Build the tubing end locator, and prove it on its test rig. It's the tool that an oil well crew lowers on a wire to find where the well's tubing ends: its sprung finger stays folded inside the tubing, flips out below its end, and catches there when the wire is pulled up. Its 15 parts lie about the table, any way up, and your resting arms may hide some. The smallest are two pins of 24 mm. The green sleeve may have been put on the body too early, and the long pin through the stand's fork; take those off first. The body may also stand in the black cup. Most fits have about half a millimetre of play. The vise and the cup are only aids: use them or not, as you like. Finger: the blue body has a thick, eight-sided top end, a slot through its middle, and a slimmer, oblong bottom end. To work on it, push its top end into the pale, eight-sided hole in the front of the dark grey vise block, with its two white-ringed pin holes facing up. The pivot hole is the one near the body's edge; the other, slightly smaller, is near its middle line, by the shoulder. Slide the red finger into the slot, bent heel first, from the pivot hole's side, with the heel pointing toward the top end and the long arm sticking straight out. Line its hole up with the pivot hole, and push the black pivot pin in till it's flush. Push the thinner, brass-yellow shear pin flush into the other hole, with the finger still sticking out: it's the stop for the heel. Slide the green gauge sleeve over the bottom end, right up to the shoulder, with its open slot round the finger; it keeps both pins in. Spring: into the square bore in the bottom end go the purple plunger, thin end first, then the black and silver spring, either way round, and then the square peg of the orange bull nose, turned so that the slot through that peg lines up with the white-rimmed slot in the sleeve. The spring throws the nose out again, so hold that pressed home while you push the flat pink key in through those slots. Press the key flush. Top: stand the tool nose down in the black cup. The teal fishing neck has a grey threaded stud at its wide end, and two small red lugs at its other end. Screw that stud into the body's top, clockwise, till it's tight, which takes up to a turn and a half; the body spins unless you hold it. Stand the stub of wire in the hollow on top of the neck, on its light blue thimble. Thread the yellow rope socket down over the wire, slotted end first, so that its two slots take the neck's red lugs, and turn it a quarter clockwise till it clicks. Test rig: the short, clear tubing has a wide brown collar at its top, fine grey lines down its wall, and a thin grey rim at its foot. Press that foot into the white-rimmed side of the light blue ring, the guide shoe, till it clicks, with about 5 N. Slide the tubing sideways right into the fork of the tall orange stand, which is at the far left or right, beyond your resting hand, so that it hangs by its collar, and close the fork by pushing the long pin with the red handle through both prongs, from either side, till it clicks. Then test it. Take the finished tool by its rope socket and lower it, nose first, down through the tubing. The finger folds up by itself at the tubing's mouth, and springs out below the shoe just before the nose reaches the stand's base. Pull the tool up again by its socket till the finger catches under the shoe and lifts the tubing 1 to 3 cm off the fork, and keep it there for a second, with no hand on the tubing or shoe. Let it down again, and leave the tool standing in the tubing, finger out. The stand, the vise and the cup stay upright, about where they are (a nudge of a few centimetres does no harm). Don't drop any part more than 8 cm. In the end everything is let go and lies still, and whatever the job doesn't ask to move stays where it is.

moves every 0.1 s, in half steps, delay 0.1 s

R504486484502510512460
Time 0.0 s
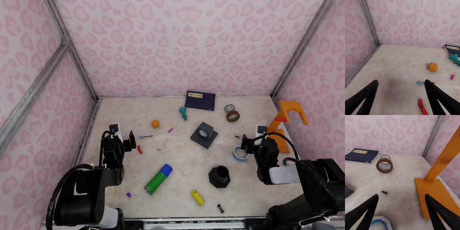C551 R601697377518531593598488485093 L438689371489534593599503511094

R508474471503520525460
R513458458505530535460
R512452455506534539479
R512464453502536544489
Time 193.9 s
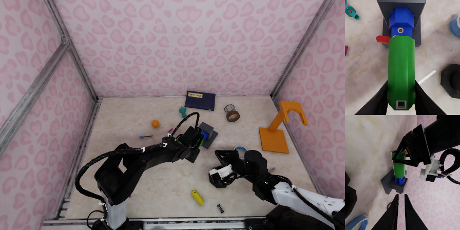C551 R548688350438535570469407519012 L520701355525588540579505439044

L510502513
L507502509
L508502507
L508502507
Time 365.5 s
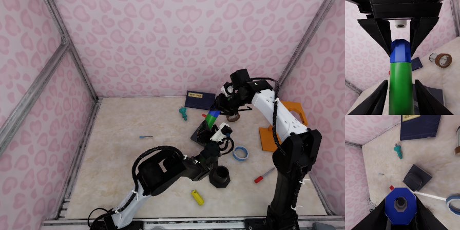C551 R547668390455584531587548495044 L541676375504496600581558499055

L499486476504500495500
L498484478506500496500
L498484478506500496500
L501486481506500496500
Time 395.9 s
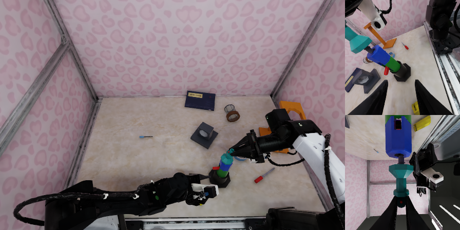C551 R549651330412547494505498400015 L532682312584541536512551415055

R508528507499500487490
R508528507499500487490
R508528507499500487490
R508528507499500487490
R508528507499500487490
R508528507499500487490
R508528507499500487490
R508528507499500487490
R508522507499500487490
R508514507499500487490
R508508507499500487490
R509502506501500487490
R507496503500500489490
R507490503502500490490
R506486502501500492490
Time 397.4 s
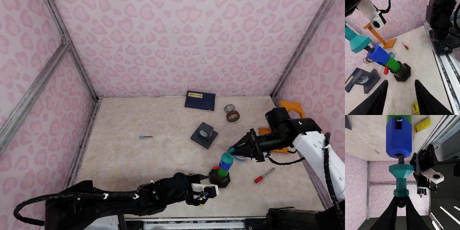C551 R550651330413549494505498400015 L532682312584541536512551415055

R504480502500500494490
R501474498
R497466497
R493468495501498507490
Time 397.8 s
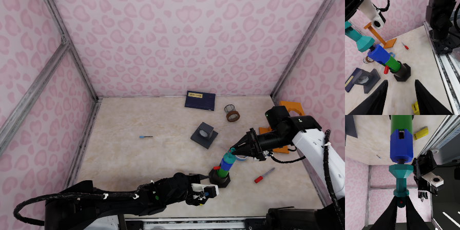C551 R551653331417555495504497400015 L532682312584541536512551415055

R493468495501500507490
R493468497501500509490
R493468497501500509490
R493470495501500509490
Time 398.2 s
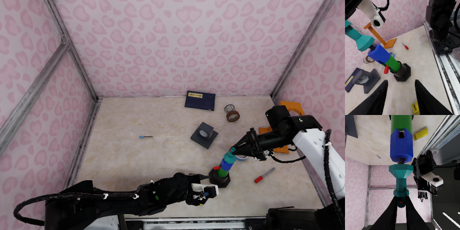C551 R551653331417556494505497400015 L532682312584541536512551415055

R493478495501500509490
R493484495499500508490
R493486495500500506490
R495488496
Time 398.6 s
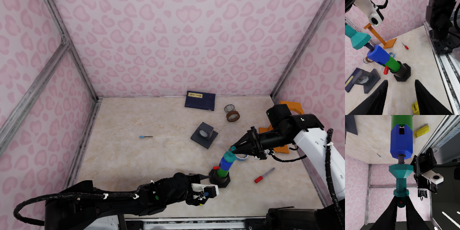C551 R551651331416554495505498400015 L532682312584541536512551415055

R497492497
R499494497
R499496497
hold
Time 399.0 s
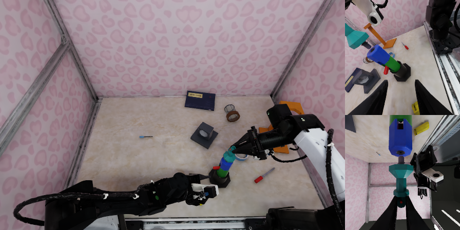C551 R551649331415553495505498400015 L532682312584541536512551415055

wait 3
R500504504498500499490
R502506505
R501510507496500500490
R503514508494500500490
R503516510492500499490
R503518510492500499490
R503518510492500499490
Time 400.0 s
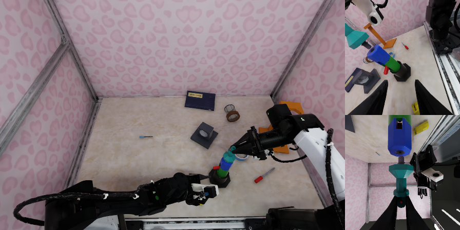C551 R550650331415553494505496400015 L532682312584541536512551415055

R503516510494500500490
R503518510494500500490
R501518509492500499490
R501518507494500500490
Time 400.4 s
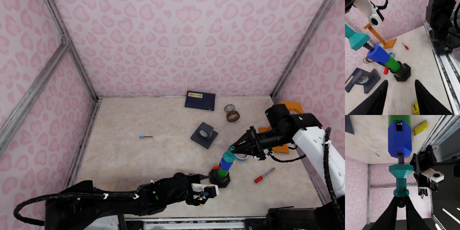C551 R550651332415553493505494400015 L532682312584541536512551415055

R501516507
R502514505
R502514505
R502514505
R502514505
R502512505
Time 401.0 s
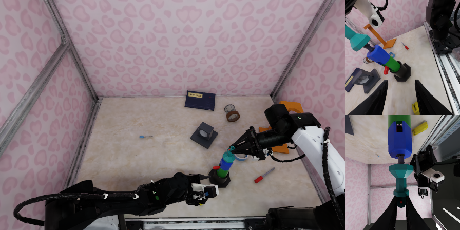C551 R550651332415553492505493400015 L532682312584541536512551415055

R501510503
R501508498
R501506498
hold
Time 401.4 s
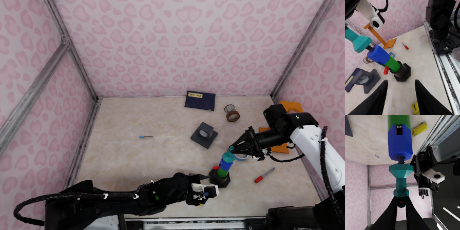C551 R550652332415553491505492400015 L532682312584541536512551415055

hold
hold
R500502500503500499490
R501504498
R502504496506500500490
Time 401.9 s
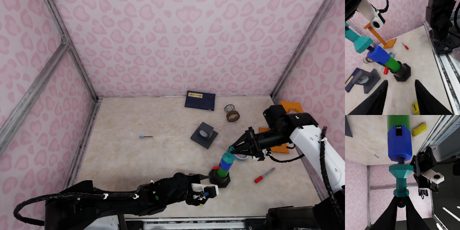C551 R550653332415552491505491401015 L532682312584541536512551415055

R500504496509500499490
R500502496511500500490
R500498496511500500490
R501498498509502499490
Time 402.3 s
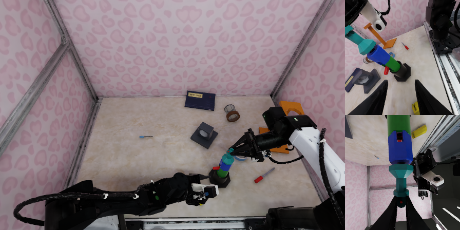C551 R550655332415553491505492400015 L532682312584541536512551415055

R501500498507502499490
R501502498506502500490
R501502498
hold
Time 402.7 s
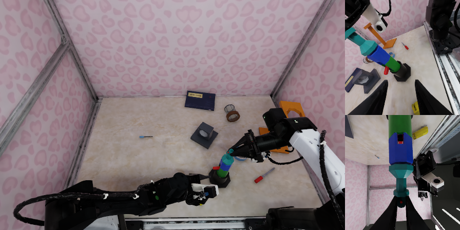C551 R550656331415553492505494400015 L532682312584541536512551415055

R498496499
R499494497
R501494498
R501494498
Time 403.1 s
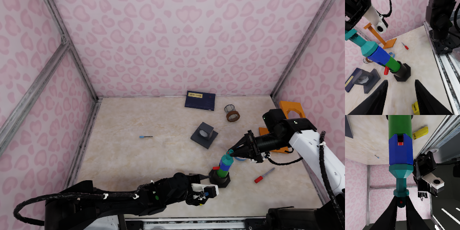C551 R550656331415552493505495400015 L532682312584541536512551415055

R501496498
R501496498
hold
hold
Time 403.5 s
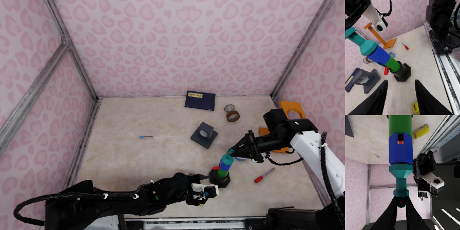C551 R550655331415552494505496400015 L532682312584541536512551415055

hold
hold
R502502501501500498514
R500502500501500498512
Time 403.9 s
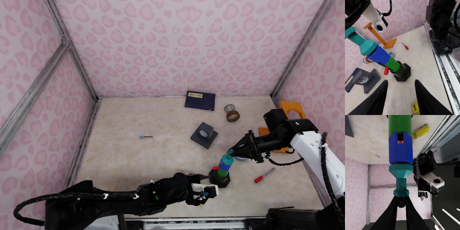C551 R550655331415552494504496400016 L532682312584541536512551415055

R500502500501500498510
hold
hold
hold
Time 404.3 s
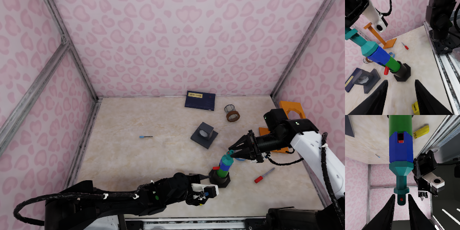C551 R550655331415552494504496400026 L532682312584541536512551415055

hold
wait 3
R506478500 L498504521488504493471
R510452502 L497508540474510485471
R512432503504496500500 L495512554463512479485
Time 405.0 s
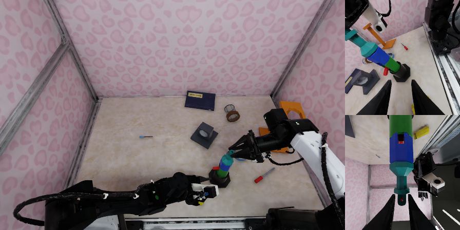C551 R551654331415553495504496400026 L532682313585540534512549414034

R513430501505492498500 L499518549459518475500
R509460495509486495500 L505510535456524469500
R505484489511484494500 L509502532457526467500
R502498490509486495500 L511488515468522472500
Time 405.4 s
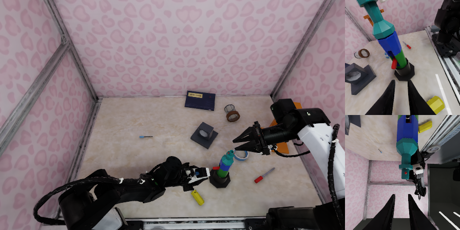C551 R552644332416554496507503400026 L530689324589539525514529405027

R502500494512486496500 L514478514473520472500
R503498499515486495500 L511478515476518473500
R500498500515486495500 L509488521475516477500
R499498502512488496500 L502494520479512483500
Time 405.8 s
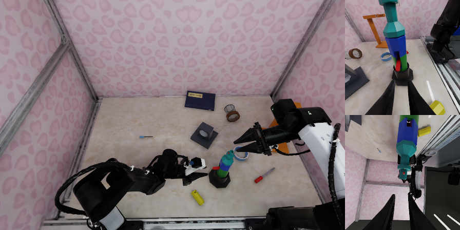C551 R553644331417556495512509401026 L531689328594530514510514401027

R497498501519484495500 L504490506487510488500
R497498501526478493500 L504490500492508493500
R497496503535472493500 L503494499495506496500
R498496504542468491500 L502500501494504498500
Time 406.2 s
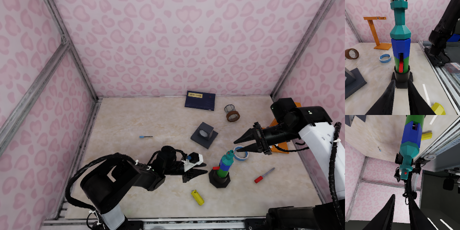C551 R553644331419559495519518403026 L531688330596526509507508401027

R498498504545466490500
R498498504547464491500 L500504504
R498498506548462489500 L500504504
R497498507548462489500 L498504504
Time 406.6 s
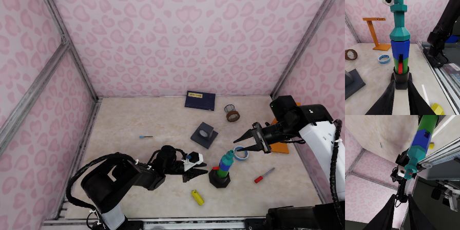C551 R552644330422562496532534412026 L532688330597525507506507400027

R499498508548462489536
R499500508548462489536
R501498509548460489518
R498498510548460489500
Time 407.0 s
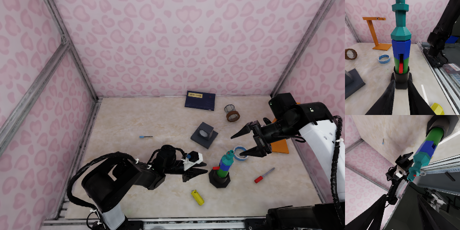C551 R552643330426568498549552430061 L531688330597525507506506400027

R498498510548458489500
R499500508548458489500
R500498511548458489500
R500498511548458489500
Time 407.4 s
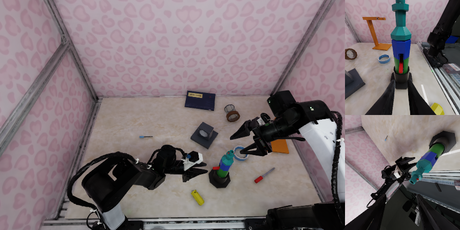C551 R552643330430571500561561450061 L531688330597525507505506400027

R500496511546458488500
R498498510546456486500
R497498512546456486500
R500498511546456486500
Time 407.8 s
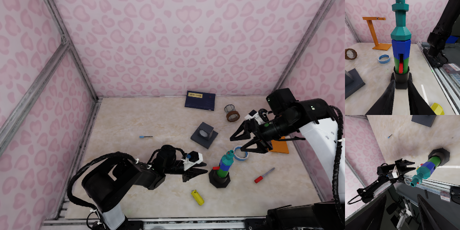C551 R553643331434575503573565479061 L531688330597525507505506400027

R501498513544456488500
R499498513544454488500
R499498513544454488500
R498500510545454486500
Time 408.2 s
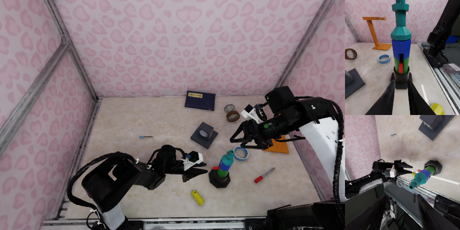C551 R553643331437578506578562507061 L531688330597525507506506400027

R499500508532466489500
R499498508522476494500
R498496510514486497500
R498494510510490497500
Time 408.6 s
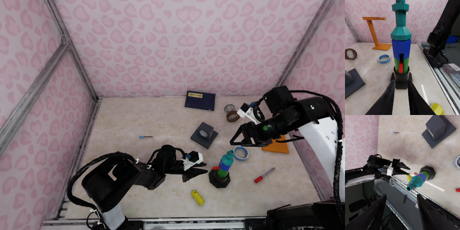C551 R554644331440580508578556526061 L531688330597525507506506400027

R496494509507492499500
R496494509504494500500
R498500506
hold
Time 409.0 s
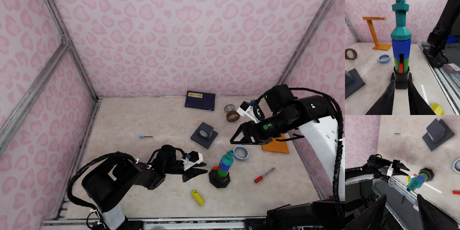C551 R554643332440580509578555530061 L531688330597525507506506400027

hold
R500498500510488496500
R499498502522476494500
R501498503531466489500
